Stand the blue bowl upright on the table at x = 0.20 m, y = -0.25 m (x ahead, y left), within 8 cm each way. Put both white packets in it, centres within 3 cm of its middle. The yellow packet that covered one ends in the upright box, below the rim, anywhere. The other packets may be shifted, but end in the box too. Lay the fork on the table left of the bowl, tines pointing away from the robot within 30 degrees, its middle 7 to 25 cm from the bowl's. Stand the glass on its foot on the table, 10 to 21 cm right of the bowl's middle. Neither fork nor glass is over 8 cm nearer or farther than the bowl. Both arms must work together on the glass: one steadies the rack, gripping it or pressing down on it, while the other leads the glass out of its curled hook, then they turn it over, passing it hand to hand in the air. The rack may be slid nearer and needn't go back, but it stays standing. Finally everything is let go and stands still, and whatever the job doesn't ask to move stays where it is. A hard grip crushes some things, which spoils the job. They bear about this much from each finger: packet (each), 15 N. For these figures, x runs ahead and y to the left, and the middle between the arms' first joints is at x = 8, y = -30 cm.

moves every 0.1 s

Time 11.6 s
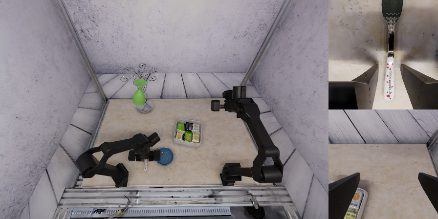C548 R586655393498566575600501503086 L469721331500600500600500501032

R493508499495500502462 L500489500
R486516498489500505462 L500479500
R473532496478502508477 L499466505503500497540
R463544494470504510500 L497459510505499494540
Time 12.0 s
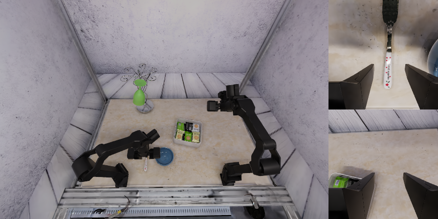C548 R580661393494576565600506502042 L469713331501600501600499502046

R458551493466506507506 L494456527516498487540
R459550492466507504500 L491459540525498481519
R460549493467508499500 L488459548533500482505
R461549493468509496500 L487458549537501485500
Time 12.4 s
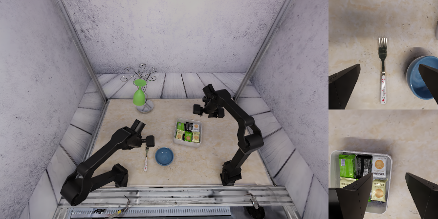C548 R561684389495598518599508486048 L465694348524590537597475498086

R471547495477507496500 L487458549540502490500
R482545497486504497500 L486458549541501494500
R493534500494502498500 L488457548543502499500
R498523500 L487456548544501502500
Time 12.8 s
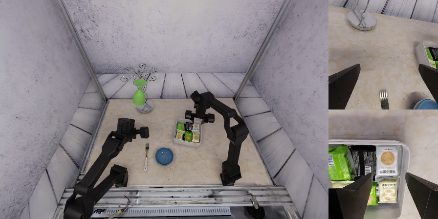C548 R555700388500600500598500480048 L460678369531553579595475480086

R500511500 L487457548544500506500
R501504500 L487457547544499508500
L488458546543497510500
L488459546543495511500
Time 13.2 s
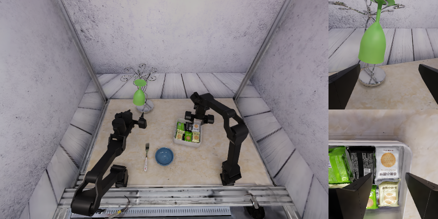C548 R555702388500600500598500480048 L455664386527509596596497473086

L493466543534495510500
L497472541524495507500
L502484531511498504500
L503492522503499501500
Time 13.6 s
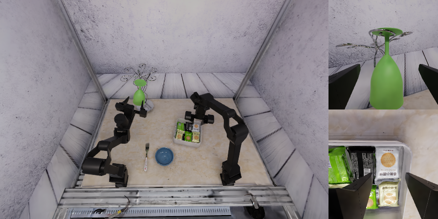C548 R555702388500600500598500480048 L454652402523476594597517481086

L503497510
L501500504
hold
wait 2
R499508501
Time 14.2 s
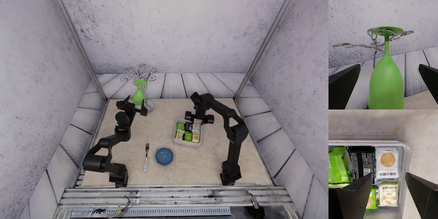C548 R555702388500600500598500480048 L454652405523477595597517480086

R498516501
R499520501
R500520501
R502516500
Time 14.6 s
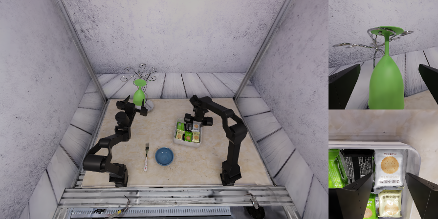C548 R555709388500600500598500480048 L454652405523477595597517480086

R502512499
R501509500
R500509500
R500506500499501500495
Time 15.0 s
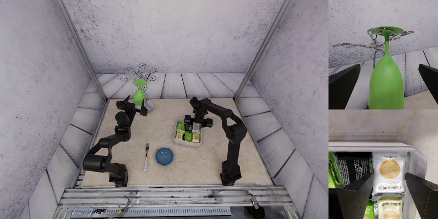C548 R555713388500600500598500479047 L454652405523477595597517480086

R500503500499501500495
hold
hold
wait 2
R500500500500500500495
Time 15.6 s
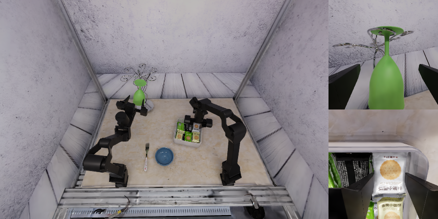C548 R555713388500600500598500479043 L454652405523477595597517480086

R500500500500500500495
R500500500500500500495
hold
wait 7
R500493500500500500495
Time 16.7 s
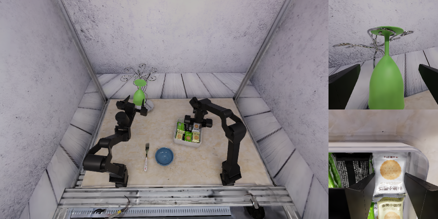C548 R555713388500600500598500479039 L454652405523477595597517480086

R500487500500500500509
R500476500
R499467500
R489466492
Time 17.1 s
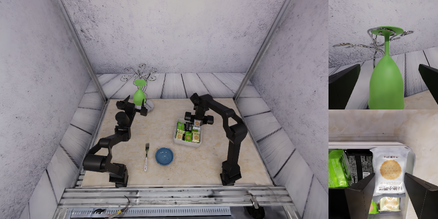C548 R554703388500600500598500479040 L454652405523477595597517480086

R480470484
R463484468
R452496456
R446503449
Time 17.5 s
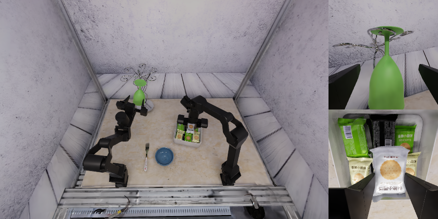C548 R542698377500600500598500479040 L454652405523477595597517480086

R447502450500499500500
R447502450
R446502450500498500500
R446501450
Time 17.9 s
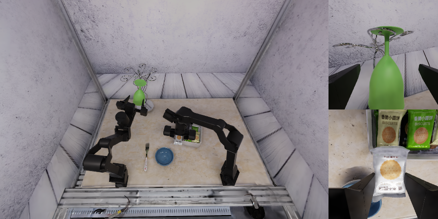C548 R517698354500600500598500481040 L454652405523477595597517480086

R446500451
R451502455500501501500
R455504459
R472517475500502500500
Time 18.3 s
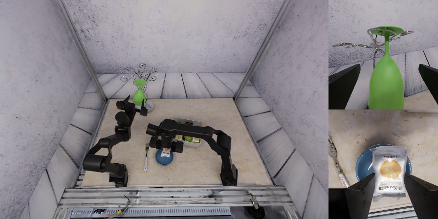C548 R499700336500600500598500480040 L454652405523477595597517480086

R485528486
R496534497
R498533499
R499523500
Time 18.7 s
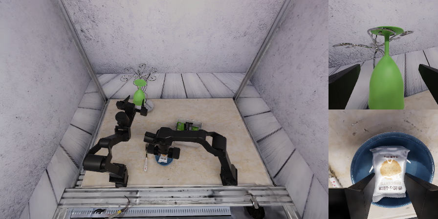C548 R497713334500600500598500479040 L454652405523477595597517480086

R500514500
R500506500500500500515
R501502501500500500515
R500500500500500500508
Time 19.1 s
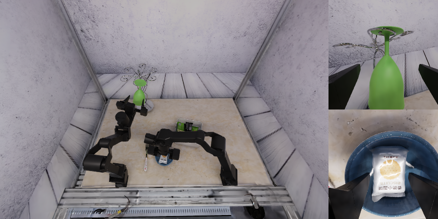C548 R497715334500600500598500479057 L454652405523477595597517480086

hold
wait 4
R501490500
R500480500
R501467501
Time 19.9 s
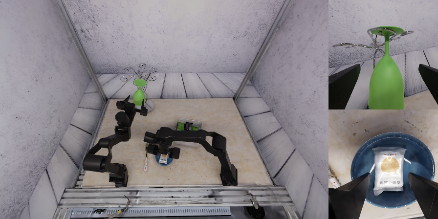C548 R497710334500600500598500479056 L454652405523477595597517480086

R503460501
R517467508499498500460
R530478514498497500460
R547492522497496499474
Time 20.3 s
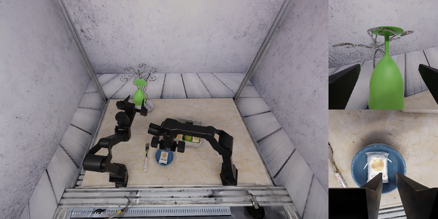C548 R505699339501600498598499481013 L454652405523477595597517480086

R556498525496496499500
R561502527495497499509
R560501526495499500500
R560501527496501501500
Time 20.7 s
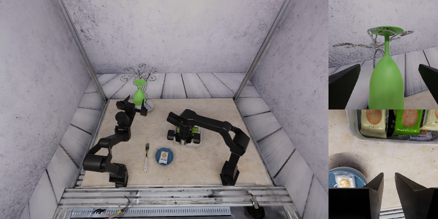C548 R529698350501600492599498484017 L454652405523477595597517480086

R561501528496503502500
R554503524496504502500
R547504521497504502500
R527510513498502502500
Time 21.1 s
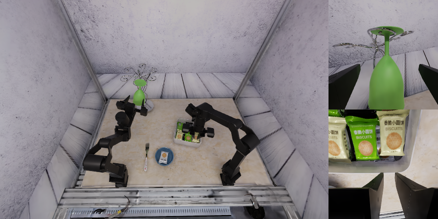C548 R548699358498599487598499479017 L454652405523477595597517480086

R510515506
R500510501
R501503500
hold
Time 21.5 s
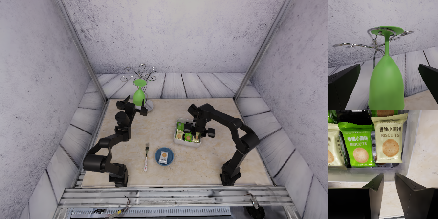C548 R550703360497599487598501479017 L454652405523477595597517480086

hold
hold
hold
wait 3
R500509499
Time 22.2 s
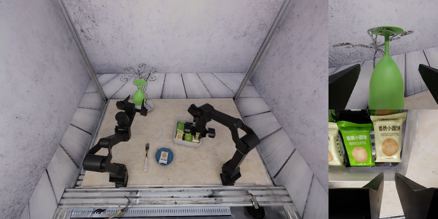C548 R550703360497599486598500479017 L454652405523477595597517480086

R500517499
R499522498
R499521498
R499518498
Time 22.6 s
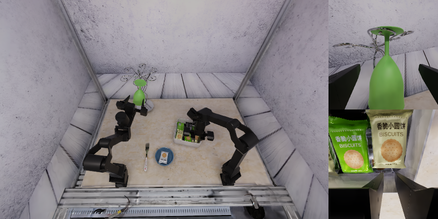C548 R550711359497599486598500479017 L454652405523477595597517480086

R500515500
R501509507
R503505513500501500500
R503500518
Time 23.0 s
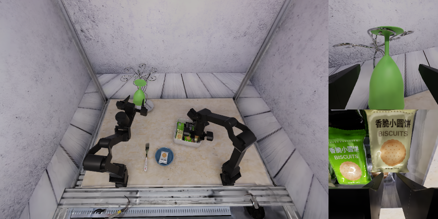C548 R551714362497599486598500478017 L454652405523477595597517480086

R503500518
R504499519
R504499520
R504499520
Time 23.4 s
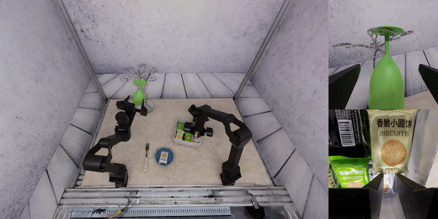C548 R552714370496599486598501478017 L454652405523477595597517480086

R504500519
R503499517
R503499515
R498499501503498499500
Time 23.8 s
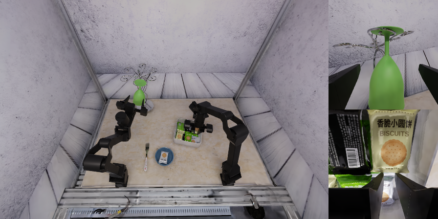C548 R553714375497599487598501478017 L454652405523477595597517480086

R494499488506497498500
R491500480507496498500
R490499480507497499500
R489500488505497499500
